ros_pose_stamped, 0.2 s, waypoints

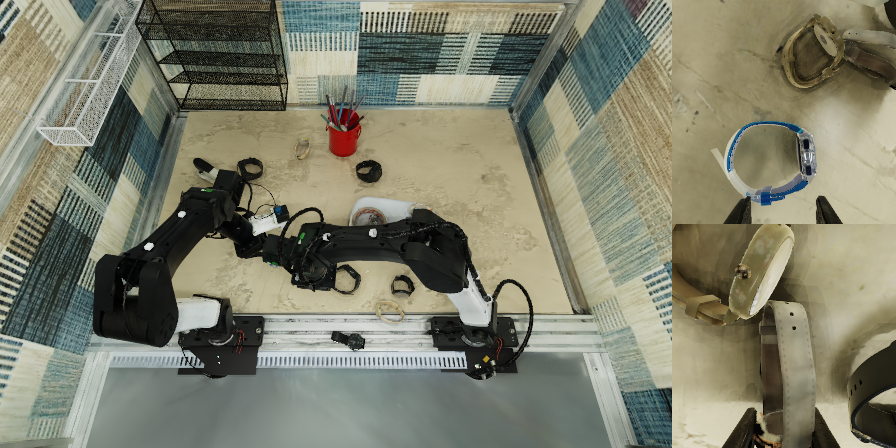R 114 78 28, 5 -1 -100, -9 -100 1, 30. L 192 206 77, 2 -40 -92, -93 -35 13, 36. Camera -180 25 892, 47 0 -88, 0 -100 0
right_pose: {position: {x: 0.1141, y: 0.0782, z: 0.0277}, orientation: {x: 0.999, y: -0.044, z: 0.023, w: 0.004}}
right_gripper: {position: 0.0298}
left_pose: {position: {x: 0.1924, y: 0.2063, z: 0.0769}, orientation: {x: 0.811, y: -0.548, z: 0.123, w: 0.162}}
left_gripper: {position: 0.0362}

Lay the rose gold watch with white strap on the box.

right_pose: {position: {x: 0.1142, y: 0.0785, z: 0.0361}, orientation: {x: 0.999, y: -0.044, z: 0.021, w: 0.006}}
right_gripper: {position: 0.0000}
left_pose: {position: {x: 0.1923, y: 0.2060, z: 0.0770}, orientation: {x: 0.811, y: -0.548, z: 0.123, w: 0.162}}
left_gripper: {position: 0.0359}
